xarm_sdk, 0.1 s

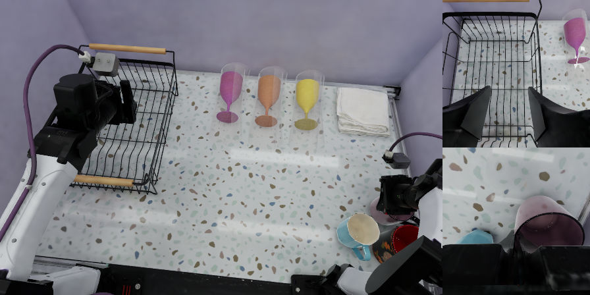R 217 -462 71, 35 3 -94, 5 -100 -2, 5. L 421 245 274, 87 -7 -49, -8 -100 -1, 57. Camera 5 -14 867, 44 1 -90, 1 -100 0
right.set_servo_cartesian([217.1, -461.9, 70.6, -178.9, -20.7, 2.4])
right.set_gripper_position(51)
left.set_servo_cartesian([420.6, 245.0, 273.8, -178.8, -60.9, -5.9])
left.set_gripper_position(563)

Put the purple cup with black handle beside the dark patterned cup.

right.set_servo_cartesian([219.7, -463.2, 70.2, -179.2, -21.2, 2.9])
right.set_gripper_position(0)
left.set_servo_cartesian([420.6, 245.0, 274.0, -178.8, -61.0, -5.9])
left.set_gripper_position(554)
